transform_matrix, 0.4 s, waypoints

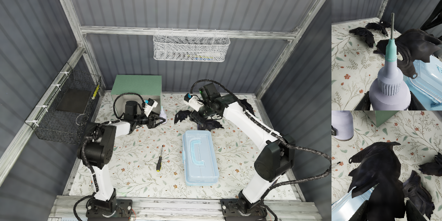R 387 -102 202, 38 32 -87, 74 -66 9, 46. L 415 70 142, 24 -94 -26, -83 -34 44, 43. Camera -114 58 877, 62 -1 -78, -1 -100 1
right matrix: 0.548 0.744 0.383 0.387 0.679 -0.662 0.317 -0.102 0.489 0.087 -0.868 0.202; gripper: 0.046
left matrix: 0.497 -0.833 0.245 0.415 -0.106 -0.338 -0.935 0.070 0.861 0.439 -0.256 0.142; gripper: 0.043

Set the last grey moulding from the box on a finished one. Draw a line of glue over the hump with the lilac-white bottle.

right matrix: 0.300 0.941 0.156 0.414 0.633 -0.318 0.706 -0.101 0.714 -0.113 -0.691 0.194; gripper: 0.035
left matrix: 0.088 -0.936 0.341 0.427 -0.158 -0.351 -0.923 0.061 0.983 0.027 -0.179 0.116; gripper: 0.037
